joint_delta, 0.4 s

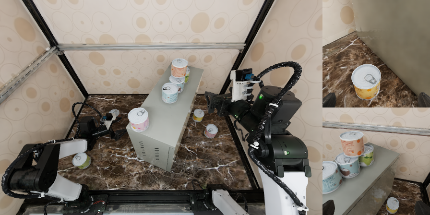R joints -2 57 92 -47 -11 -4, 281 -277 478, 96 20 -22, 20 -98 0, 97. L joints -1 91 34 34 55 18, 367 161 142, 52 -82 -23, -84 -54 3, 96. Camera -57 -59 799, 64 -1 -77, -2 -100 0

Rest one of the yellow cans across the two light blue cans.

R425445460468450491501 L502694514787534416501
